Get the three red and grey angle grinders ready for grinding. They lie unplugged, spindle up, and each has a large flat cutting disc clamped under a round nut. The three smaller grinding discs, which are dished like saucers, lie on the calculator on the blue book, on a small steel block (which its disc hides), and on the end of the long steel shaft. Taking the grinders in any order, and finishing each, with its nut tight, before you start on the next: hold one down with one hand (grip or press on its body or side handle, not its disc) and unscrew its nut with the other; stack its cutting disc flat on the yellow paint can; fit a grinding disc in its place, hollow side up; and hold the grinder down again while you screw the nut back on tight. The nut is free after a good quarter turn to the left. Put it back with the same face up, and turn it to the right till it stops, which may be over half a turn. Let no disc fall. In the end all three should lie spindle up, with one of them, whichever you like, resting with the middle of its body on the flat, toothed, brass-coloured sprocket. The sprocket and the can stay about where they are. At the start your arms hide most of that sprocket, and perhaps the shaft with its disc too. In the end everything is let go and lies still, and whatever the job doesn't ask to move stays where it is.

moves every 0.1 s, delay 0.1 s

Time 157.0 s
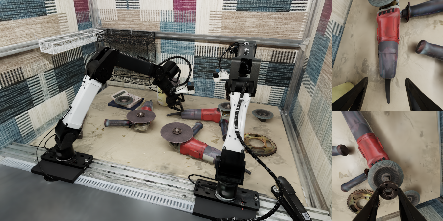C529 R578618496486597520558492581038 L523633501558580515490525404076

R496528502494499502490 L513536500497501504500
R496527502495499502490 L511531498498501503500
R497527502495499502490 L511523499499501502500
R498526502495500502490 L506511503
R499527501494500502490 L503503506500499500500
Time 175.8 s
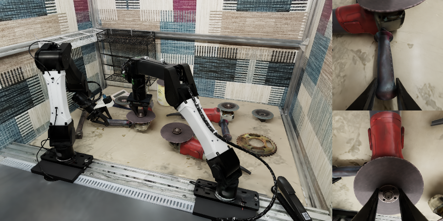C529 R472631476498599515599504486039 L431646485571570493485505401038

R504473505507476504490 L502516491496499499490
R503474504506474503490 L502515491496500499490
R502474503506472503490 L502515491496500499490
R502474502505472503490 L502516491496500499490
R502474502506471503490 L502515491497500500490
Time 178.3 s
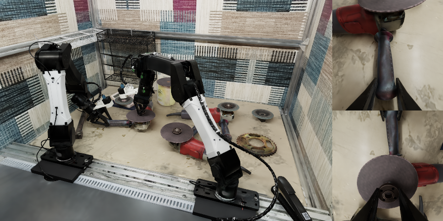C529 R472625475478598502510500600039 L432646484573568493487504401038

R501511502499473501490 L501517491498501501490
R500513503499473501490 L501517491497501501490
R500497503501480503490 L502514492497501501490
R500479506505488506490 L504511493498502501490
R500477505505494506490 L504511493498502501490
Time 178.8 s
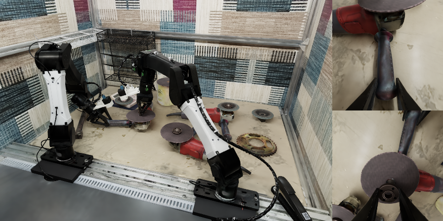C529 R472624475479598497482499598039 L432646484573568493487504401038

R501481504503498506490 L507504496498501499526
R502481503503499506490 L509497499498501497526
R502473504505500506490 L509497499498501497520
R503467506507501507490 L504497499498500497500
R509462510509503507490 L496491497500497499500
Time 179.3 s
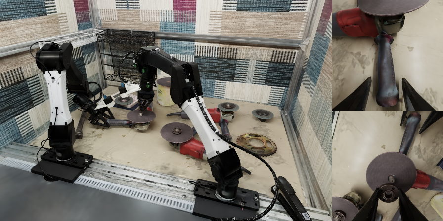C529 R473619473478597498480497598039 L433646485574567493486505401062

R515460513510505506490 L490486493501495499500
R518463515510506505490 L488478495505494499500
R518469517510506504490 L487473497509494499500
R517475516509506503490 L489472499510495499500
R516477515508506503490 L490473499511496499500
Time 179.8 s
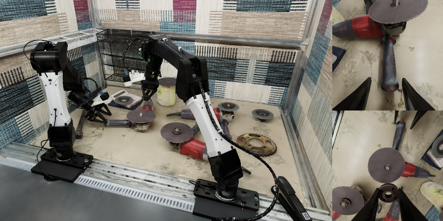C529 R479607475474596507484488598039 L430638486574567504492515401062

R516476517509506504490 L498478495513499497500
R516473519510507504490 L507482492517502495500
R512479517508506504490 L512488490517504494500
R506487515506504504490 L513490494517505495500
R500492513505503504490 L512491498517505496500
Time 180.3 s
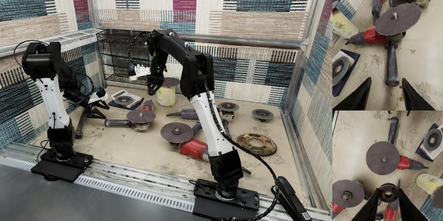C529 R484602477474596513489484598039 L430632484576563516494532405062

R498494513504502504490 L512491498517505496500
R498494513504502504490 L514491497521506495500
R498494513504502504490 L517490497525508494500
R498494513504502504490 L518490496527509493500
R499494513504502504490 L517489498528509493500
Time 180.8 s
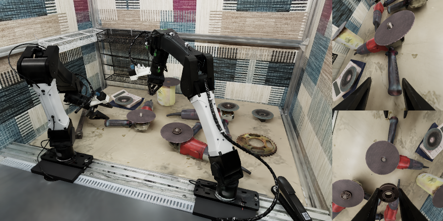C529 R484602477473596513489483598039 L436630481581554523490551415062

R498496511503502504490 L515489499528508493500
R498499509502502503490 L515488498529508493500
R496501506501501503490 L514487497529508493500
R496501503 L513485497529508494500
R497502501 L512485497528508494500
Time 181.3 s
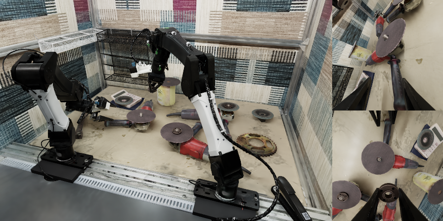C529 R484600480471594517492480598039 L441629478587540528487574434062

R499503500 L511485497527508495500
R500503499 L510486496526508495500
R501504499 L509486495526507496500
R501504499 L508486494526507496500
R501504499 L508486493526507496500
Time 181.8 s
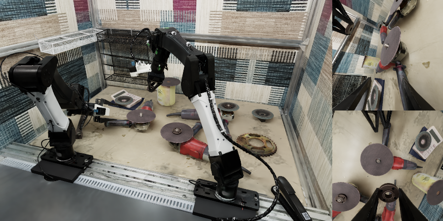C529 R483600481470594517492479597039 L445626475592528529487589456062

R501503499 L507487492524507496500
R501503499 L507489490523506497500
R501502499 L506494488518505498500
R501502499 L505497487515505498500
L503497492511503499500
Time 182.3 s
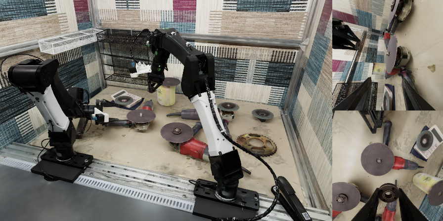C529 R484601480470594516492480598039 L447624471595518526488596476062

L501498495509501500500
L501498497508500500500
L500497500507499501500
L499495504507498501500
L499494507507497501500
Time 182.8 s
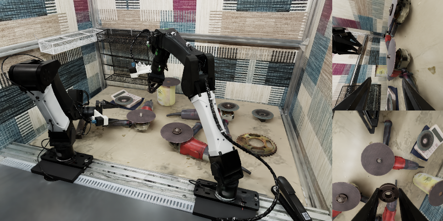C529 R484601480470594516492481598039 L447624469595516526489598481062

L498493509507497501500
L498492512507496502500
L498493512506496502500
L498493511506496502500
L498496509505496502500
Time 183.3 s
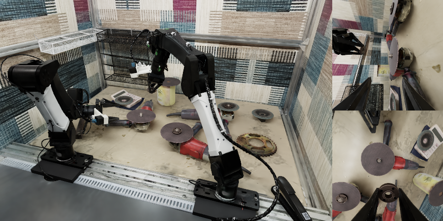C529 R484601480470594516492481598039 L448622471595515526489598485062

L498498508504496502500
L498498508504496502500
L498498508504496502500
L498498507503497501500
L499498505503498501500
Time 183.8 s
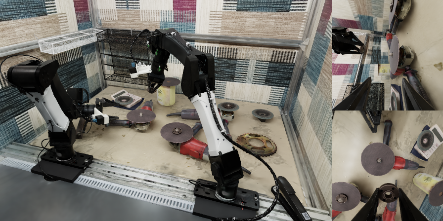C529 R484601480470594516492481598039 L447622472594516529488598486062

L499498504
L500498503
L500499501
hold
hold
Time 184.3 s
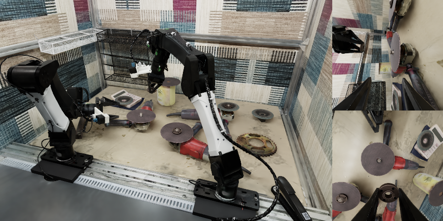C529 R484601480470594516492481598039 L447622473594516530487598488062

hold
hold
hold
L505515499492502500500
L511528499486503500500
L514530499485504501500
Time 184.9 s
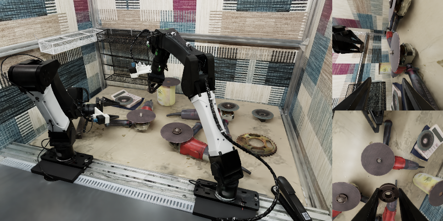C529 R484601480470594516492481598039 L448625472595518527487598483062

L513523501488503501500
L515505506497504500500
L519501507499505500500
L521500505499506500500
L520500504499506500500
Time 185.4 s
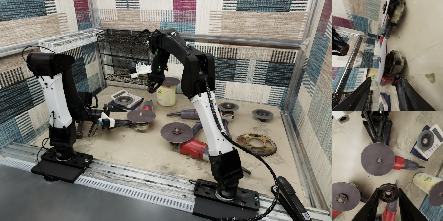C529 R484601480470594516492481598039 L455632473596522517483595474062

L513500503498504499473
L507500502498502499473
L502497501500500499460
L502494501503500499472
L499495497500499500475
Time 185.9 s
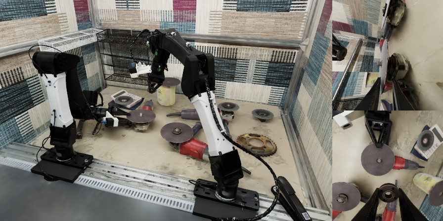C529 R484601480470594516492481598039 L459632474597521514483596476010

L495498494496498500490
L494499492494498501500
L494506489491498502500
L495504490493498501500
L496503492494498501500
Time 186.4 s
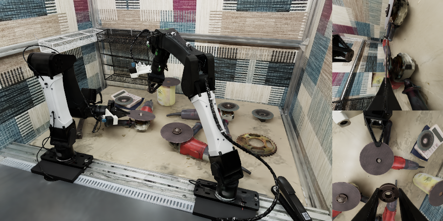C529 R484601480470594516492481598039 L458628474597519515484597481002

L497497493497499500499
L497492493499499499499
L500482494501501498499
L503473494503503496498
L503465509504501496498
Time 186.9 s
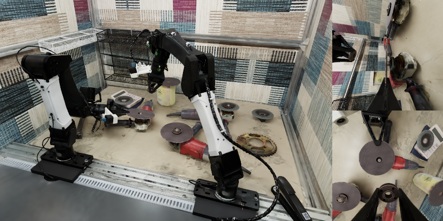C529 R484601480470594516492481598039 L458624474597518518485598485002

L503462524504499496498
L504468536503496497498
L505476539502494499498
L505485541500492501498
L503493531499493501498
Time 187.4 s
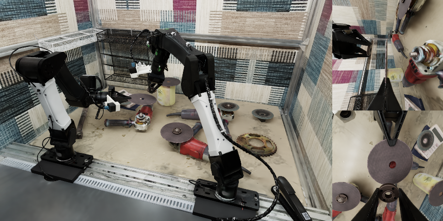C529 R484601480470594516492481598039 L460611486597513522488599494002

L505494532498494500498
L508495535498494500498
L510492540499494499498
L513485542501494498498
L514482540502495497498
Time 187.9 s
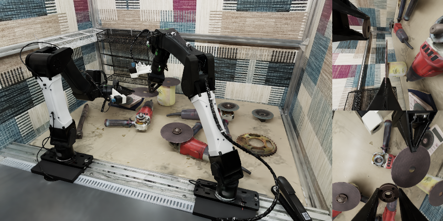C529 R484601480470594516492481598039 L463610500595514529488599492002

L515478540503495496498
L517475540504495496498
L518475540504494496498
L519475539505494496498
L520482540504493496498
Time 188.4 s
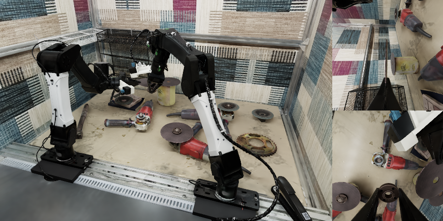C529 R484601480470594516492481598039 L470603515594510533491599497002

L521488541502492497498
L521491540502492498498
L520497541501492498498
L518502542500492498498
L517508541498492499498
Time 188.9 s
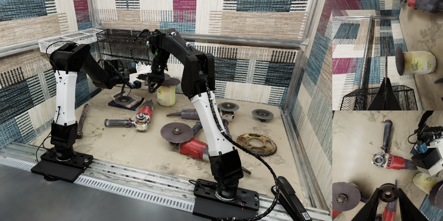C529 R484601480470594516492481598039 L479603530592508539492600499002

L513513539498492499498
L510511535498493499498
L507509532498494499498
L504504522499496498498
L502495518501496497498
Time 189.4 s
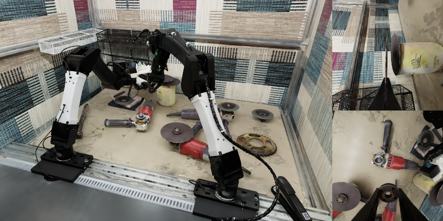C529 R484601480470594516492481598039 L483611543588511546491599495002

L499489517503496497498
L499486515504496496498
L502476509507498495498
L507468503509499494498
L506469503509499495498
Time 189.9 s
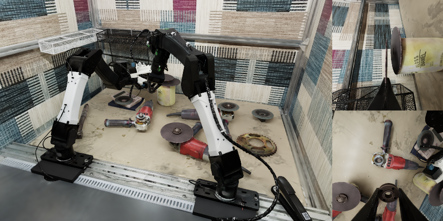C529 R484601480470594516492481598039 L483610546588509547492600497002

L505472503508499495498
L503477502506499496498
L502479502505499496498
L501480503505499496498
L501480503505499496498
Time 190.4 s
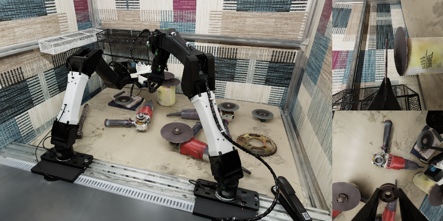C529 R484601480470594516492481598039 L484607546588506547493600499002

L501481502505499496498
L501486501503500497498
L501492500
L500495500
L500497499
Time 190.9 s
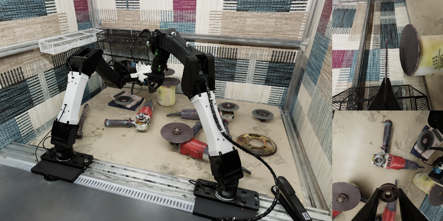C529 R484601480470594516492481598039 L484603547588502548496600503002

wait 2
L500512497497500502498
L501525495494500502498
L501534494492500503498
L500544493490500504498
L498546494489500504498
L498547495489500504498
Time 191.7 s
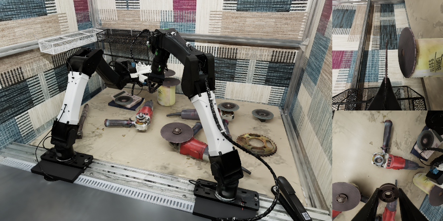C529 R484601480470594516492481598039 L485606546588504547496600500002

L499536499493500503498
L500524502496500502498
L500519502497500502498
L500516501
L500516501
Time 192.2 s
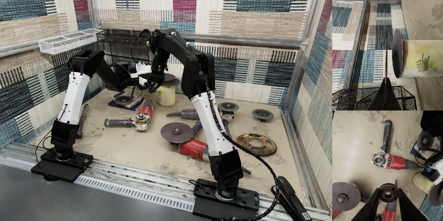C529 R484601480470594516492481598039 L485610546588506547495600497002

L500516501
L500516501
L500516501
L500515501498500501523
L500510501499500501523
L499505501500500501540
L499501500500500500540
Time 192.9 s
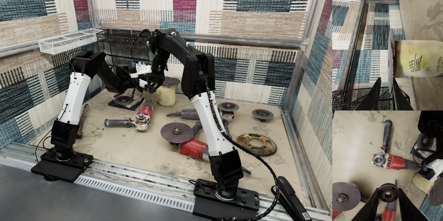C529 R484601480470594516492481598039 L485614546588508547494600495034

L499501500500500500540
L499502500500500500530
L499503500499500501516
L499504500499500501506
L489497496499498501500
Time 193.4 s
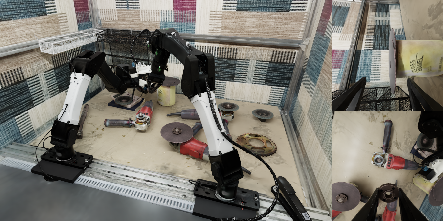C529 R484601480470594516492481598039 L485614546588507547494600496083

L478490491499497501500
L467490483498495501500
L458484479499493501500
L457482481502491502462
L460486483504491503462
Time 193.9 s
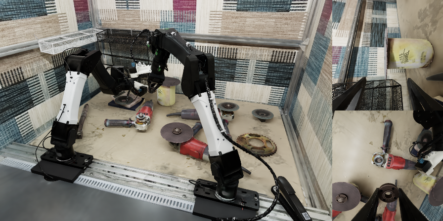C529 R484601480470594516492481598039 L475615540585512551492599490067

L461494482504490504479
L459500481503489504500
L464498484504491503500
L464495485505491503500
L463495484505490504500
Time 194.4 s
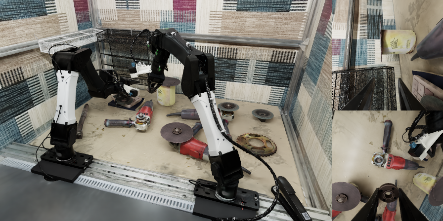C529 R484601480470594516492481598039 L461619534578517561487599489046

L464496483504491504500
L463497482504490504500
L462498481504490504500
L463500480504490504500
L462500480504489504500
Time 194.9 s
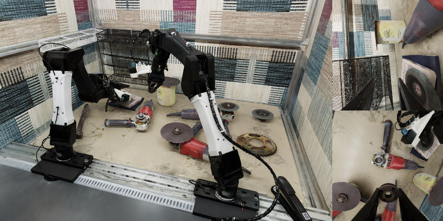C529 R484601480470594516492481598039 L446622527568521570483598487046

L461500481504489505500
L460501480504488505500
L464507483502489505500
L471513487500490504500
L477515490499492504500
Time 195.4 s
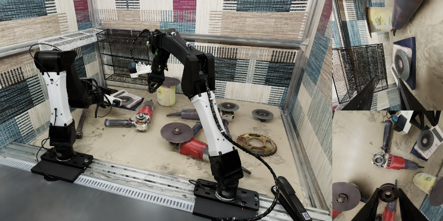C529 R484601480470594516492481598039 L433627520557525579480597484046

L481514492499494503500
L485515494498495503500
L489517495497496502500
L492517495496497502500
L494514495497497501500
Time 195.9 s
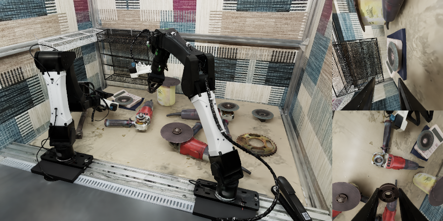C529 R484601480470594516492481598039 L428631520551528581478596481046

L496508497498498501500
L499504499500499501500
L502501501
L504500503501501500500
L503498503
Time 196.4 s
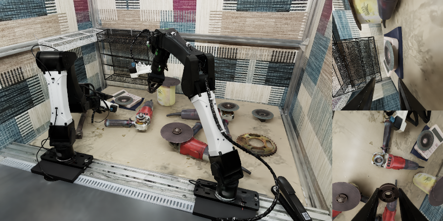C529 R484601480470594516492481598039 L427633520550529582477595480046

L503498502
L503498500
L503498499
L503499499
L502499499
L502499499
hold
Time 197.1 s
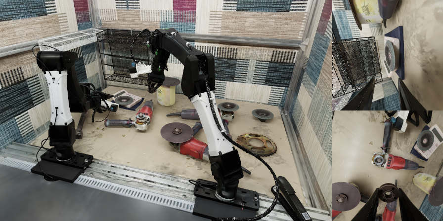C529 R484601480470594516492481598039 L428632521550529582477595481046

hold
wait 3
L504511503497501500500
L508520507495502500500
L510523510494503500500
L509518511496503500500
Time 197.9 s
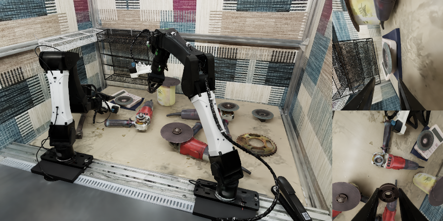C529 R484601480470594516492481598039 L430638522552532579476594477046

L505508508
L503504504
L501501500
hold
hold
